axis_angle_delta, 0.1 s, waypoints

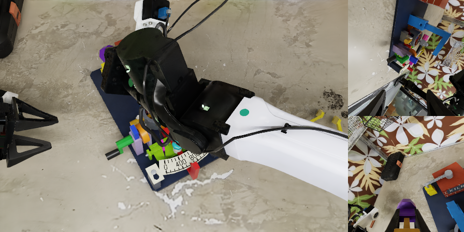R 370 96 241, 76 51 -40, 24 -80 -56, 22. L 273 224 145, 19 -85 -49, 48 -36 80, 56. Camera 11 17 709, 46 -3 -89, -3 -100 2

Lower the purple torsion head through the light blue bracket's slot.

right position: -3.2 1.7 3.3; rotation: 0.91 -0.40 0.04 9.1; gripper: 0.0
left position: 0.2 -0.4 0.7; rotation: -0.59 0.77 0.25 9.9; gripper: 5.7
